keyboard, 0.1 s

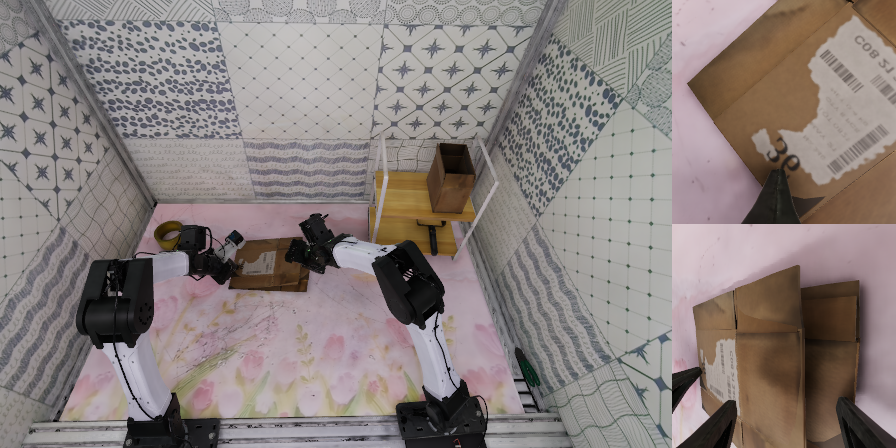R -93 839 567, -50 79 37, 84 54 -2, 71. L -292 869 557, 38 80 46, 76 2 -65, 0. Camera 888, 2 76 65, 100 -2 0

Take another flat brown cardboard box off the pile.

R> x1
